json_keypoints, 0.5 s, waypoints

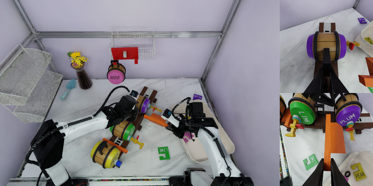R 245 -210 158, 36 57 -74, 88 -48 6, 14. L 360 -26 153, 65 -32 -69, -45 -89 0, 14. Camera -126 -55 884, 64 -1 -77, -2 -100 0
{"right": {"points": [201.6, -278.0, 246.0, 230.3, -201.4, 156.5, 260.0, -217.7, 158.6]}, "left": {"points": [281.4, 12.7, 235.7, 351.9, -41.5, 153.3, 367.2, -10.9, 153.4]}}

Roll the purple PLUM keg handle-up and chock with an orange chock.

{"right": {"points": [183.0, -272.2, 208.4, 220.8, -197.2, 122.1, 238.3, -206.8, 123.7]}, "left": {"points": [311.9, -3.6, 257.5, 386.4, -60.2, 180.7, 401.3, -31.2, 180.7]}}
